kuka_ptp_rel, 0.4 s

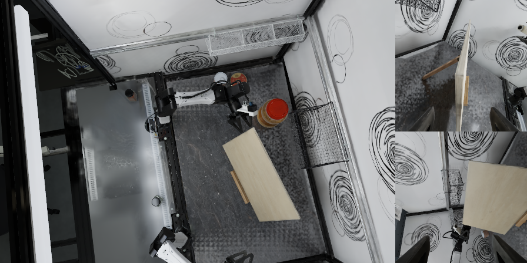R joints -48 70 89 -65 -73 44, 275 -361 407, 83 51 -21, -19 -9 -98, 70. L joints -1 96 79 -19 74 10, 402 159 279, 27 -94 -20, -82 -33 46, 64. Camera 139 -16 1537, 3 15 -99, 98 -18 0

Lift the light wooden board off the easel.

L: PTP_REL {A1 -3.64, A2 3.20, A3 2.31, A4 3.15, A5 -0.14, A6 -2.09}
L: GRIP(45.3)
